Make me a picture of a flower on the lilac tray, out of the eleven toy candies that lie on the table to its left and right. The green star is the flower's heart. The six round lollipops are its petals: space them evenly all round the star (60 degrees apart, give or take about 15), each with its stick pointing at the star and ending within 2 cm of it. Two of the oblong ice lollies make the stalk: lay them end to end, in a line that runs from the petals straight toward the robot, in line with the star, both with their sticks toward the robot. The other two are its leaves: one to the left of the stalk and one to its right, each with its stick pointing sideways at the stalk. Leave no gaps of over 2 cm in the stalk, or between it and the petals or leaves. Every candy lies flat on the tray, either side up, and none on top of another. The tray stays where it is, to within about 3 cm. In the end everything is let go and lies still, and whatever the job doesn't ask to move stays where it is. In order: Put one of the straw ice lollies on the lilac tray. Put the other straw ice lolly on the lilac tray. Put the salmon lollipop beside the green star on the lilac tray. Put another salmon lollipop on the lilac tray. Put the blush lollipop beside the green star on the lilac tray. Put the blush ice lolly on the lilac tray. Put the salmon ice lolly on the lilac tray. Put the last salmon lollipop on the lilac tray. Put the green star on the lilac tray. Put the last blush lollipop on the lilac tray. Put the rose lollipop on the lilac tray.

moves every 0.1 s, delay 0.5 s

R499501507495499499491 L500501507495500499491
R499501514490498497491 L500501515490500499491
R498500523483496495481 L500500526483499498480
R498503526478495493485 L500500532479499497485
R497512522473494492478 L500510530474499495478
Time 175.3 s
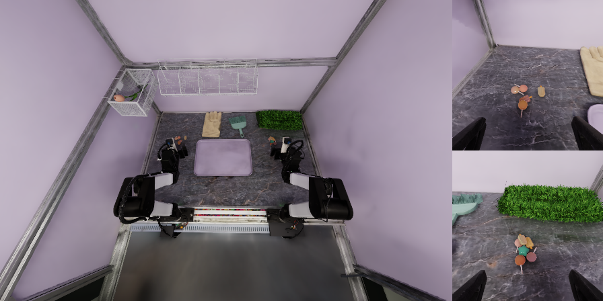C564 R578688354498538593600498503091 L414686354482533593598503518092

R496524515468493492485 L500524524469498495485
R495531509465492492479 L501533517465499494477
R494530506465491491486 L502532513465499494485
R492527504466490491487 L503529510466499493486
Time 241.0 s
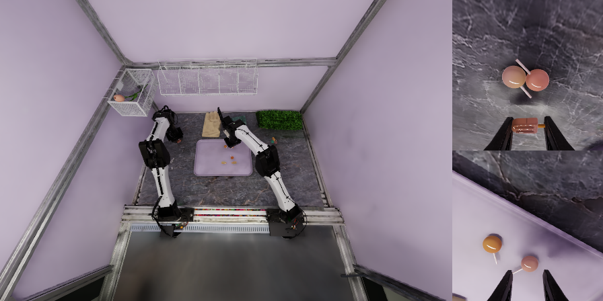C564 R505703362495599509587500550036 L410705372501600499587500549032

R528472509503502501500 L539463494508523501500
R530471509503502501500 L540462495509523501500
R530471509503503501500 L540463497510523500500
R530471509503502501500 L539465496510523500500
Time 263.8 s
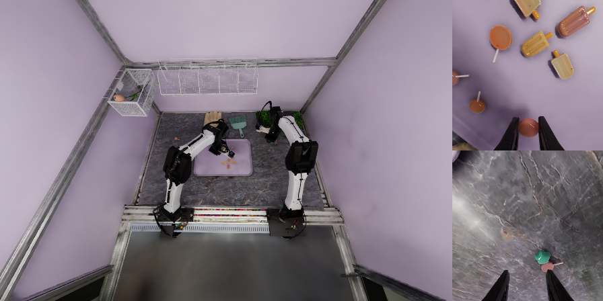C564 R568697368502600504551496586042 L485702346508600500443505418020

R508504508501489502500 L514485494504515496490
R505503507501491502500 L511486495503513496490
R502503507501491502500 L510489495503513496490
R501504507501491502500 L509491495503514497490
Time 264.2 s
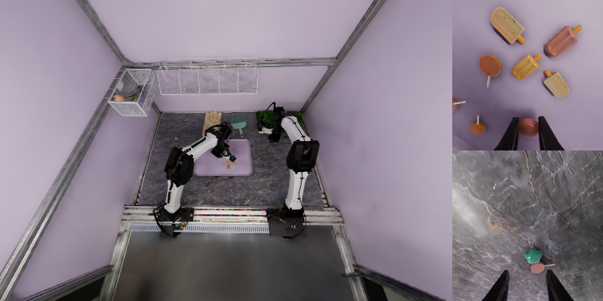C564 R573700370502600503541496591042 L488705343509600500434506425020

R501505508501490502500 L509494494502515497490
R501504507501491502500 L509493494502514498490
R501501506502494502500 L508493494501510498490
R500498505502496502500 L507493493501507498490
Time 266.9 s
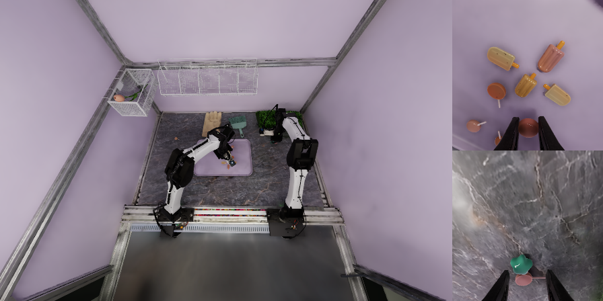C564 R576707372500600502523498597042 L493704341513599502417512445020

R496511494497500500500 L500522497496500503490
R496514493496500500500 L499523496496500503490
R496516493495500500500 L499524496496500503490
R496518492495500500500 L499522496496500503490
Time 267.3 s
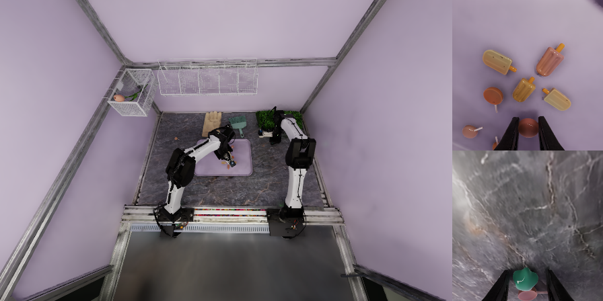C564 R576710371500600499523501597042 L493706340512599500417510445020

R496520492494500500500 L499522497496500503490
R496520492495500500500 L499521497496500503490
R496520492495500500500 L499519497497500502490
R496520492495500500500 L500516498497500502490
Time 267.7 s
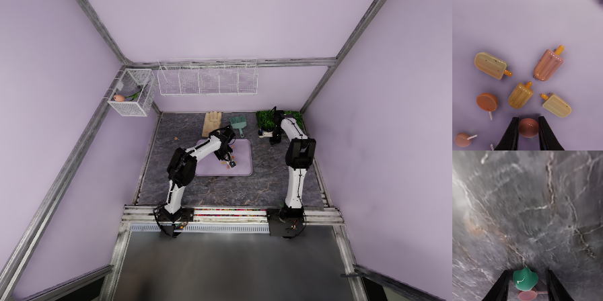C564 R576710371500600499523501597042 L493708340511599498417508445020

R496520492495500500500 L500516498497500502490
R496520492495500500500 L500516498497500502490
R496520492495500500500 L500516498497500502490
R496520492495500500500 L500516498
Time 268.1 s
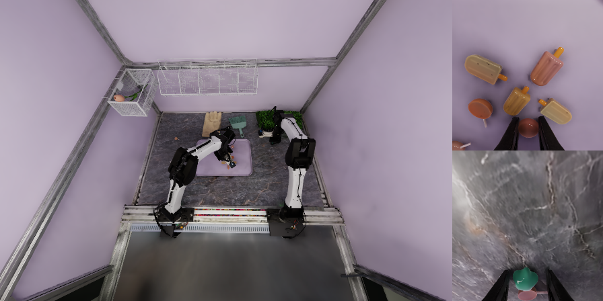C564 R576710371500600498523502597042 L493710339510599497417506445020

R496520492495500500500 L500515497
R496520492495500500500 L499515497
R496520491495500500500 L500515497
R496520492495500500484 L501508499500500500490
R496520492495500500484 L502500501501500499490
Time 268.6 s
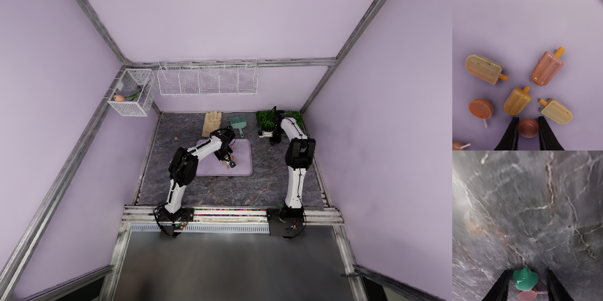C564 R576710371500600498523502597042 L493710339509600497417506445020

R496520490494500500483 L502500501501500499514
R495519486493500500491 L502500501501500499511
R495519486493500500494 L502500501501500499508
R495519485493500500495 L498501498
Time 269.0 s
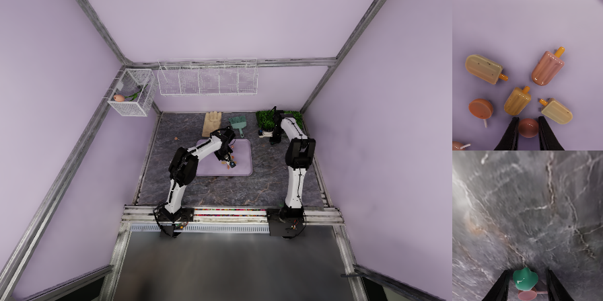C564 R576710372500600499523501597039 L493710340509600497417506445020

R495519485493500500495 L498501498
R495519485493500500505 L498501498
R495495492499500501500 L500487501503500498500
R495471498505500501500 L502472504506500496500
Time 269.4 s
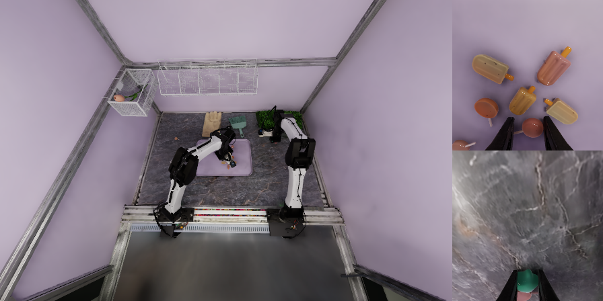C564 R576710373501600501523499597024 L494709340511599498417508445031

R492458492504505501500 L497459501506497496500
R490444487504509501500 L492446499505494497500
R481442489505513501500 L484447505505492498509
R474446491505515501500 L477456513504490499508
R469459494505516501500 L471469523503489500505
R467469497504516501500 L465475532504487501500
R468473498504517501500 L463478535504488501500
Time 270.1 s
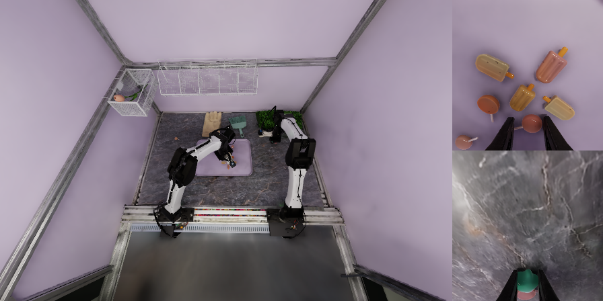C564 R575709371500600500524500597024 L494706340512599499417509445031

R470473501505518501500 L464483534504488502500
R470477500505518502500 L463489532503489503500
R470481499504519502500 L462494530502490504500
R470483498504519502500 L460496528502490504500
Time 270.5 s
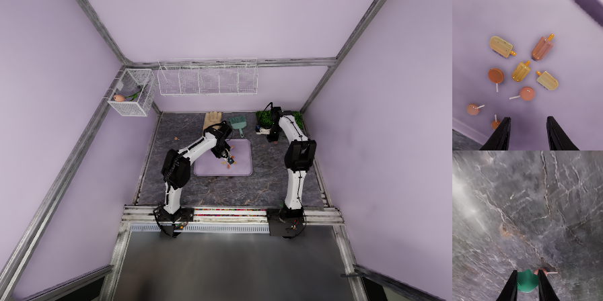C564 R567700368500600500535500594024 L488698342513599501421511439038

R469483499504518502500 L459495528502490504500
R469485499504518502500 L458493528503490504500
R469486499504518502500 L457493528503491504500
R470489497503518501500 L456493525503491504500
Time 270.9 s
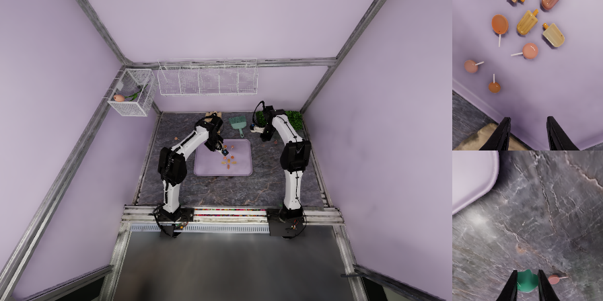C564 R557697368500600501548500588024 L479694353513599506429513431038

R470491496502518501500 L455493524502491504500
R470492496502519501500 L455493522502491505500
R470492495502519501500 L454494521502491505500
R471492494502519501500 L453494518502491505500
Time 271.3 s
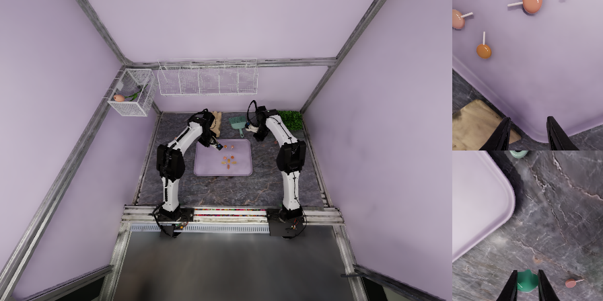C564 R547695367499600502561499579024 L467694361510599507437512423038

R471491494502518502500 L452494517502491505500
R471492494502518502500 L452493516502491504500
R471492494502518502500 L451494515502492504500
R471493493502518501500 L451494513501492505500
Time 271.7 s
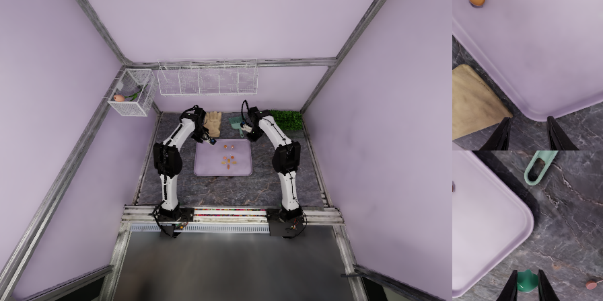C564 R537695365499600502572499570024 L455694368508599509445512417038

R470494493502518501500 L451494511501492505500
R471495492502518501500 L451495510501491505500
R471496492502519502500 L450497508501491505500
R471497492502519502500 L449499509501491505500
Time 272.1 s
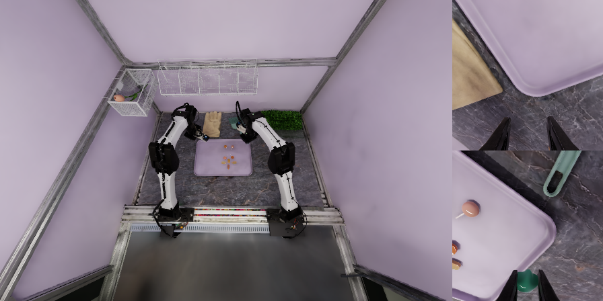C564 R528695362499600501582500558024 L442694373505599510453511412038

R471498493503519502500 L449502509500491505500
R470500494503518502500 L450504508500491505500
R471501494503517502500 L454506506500492504500
R478499499504514502500 L465503503500494504500
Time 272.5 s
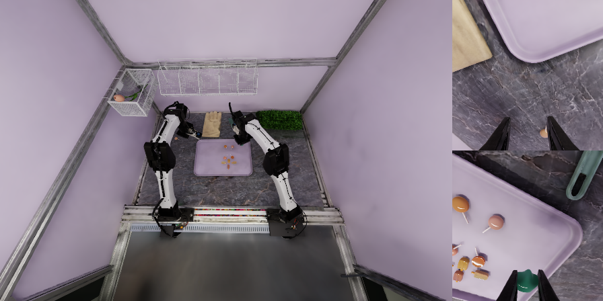C564 R518696358499600501589501545024 L429694376502599511461511408038

R480499501504514502500 L470502504501494504500
R481499503505513502500 L474501505502495504500
R481499504505512502500 L476501506502494503500
R482500504505512502500 L475502507502493503500
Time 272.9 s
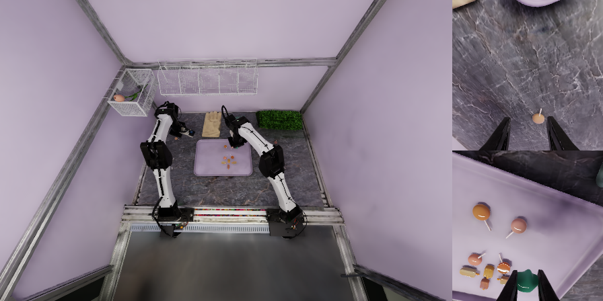C564 R510698354499600499595502531024 L415697379499599511471510405038

R484499505505512502500 L477502507503493503500
R487498506505511502500 L480501506502492503500
R490496508505509502500 L484499506503493503500
R491496508505509502500 L485501506502493503500
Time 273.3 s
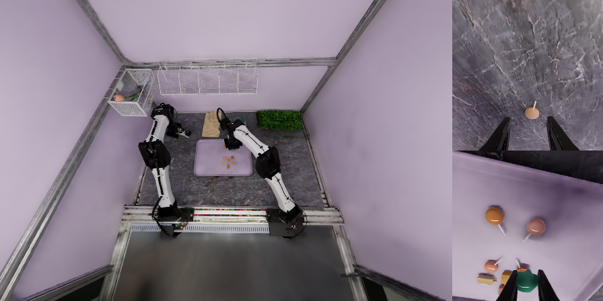C564 R504700351498600498598502520024 L408700379497600509475508403038

R491497509505509502500 L485502506502492503500
R490499508505509502500 L484504506502491503500
R491498508505508502500 L484501506503492503500
R492496507505506502500 L485498507503493503500
